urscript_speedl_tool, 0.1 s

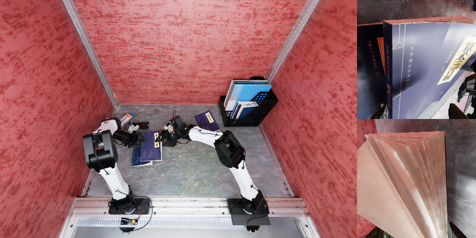R -107 795 454, -81 59 -9, 59 81 0, 60. L -217 786 447, 72 69 6, 69 -72 2, 59. Camera 883, 1 78 63, 100 -1 0

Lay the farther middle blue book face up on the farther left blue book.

speedl(in_tool([-0.014, -0.038, 0.062, 0.00, 0.00, 0.00]), a=5) # right
rq_move(85) # right
speedl(in_tool([-0.017, -0.051, -0.055, 0.02, 0.00, -0.04]), a=5) # left
rq_move(87) # left
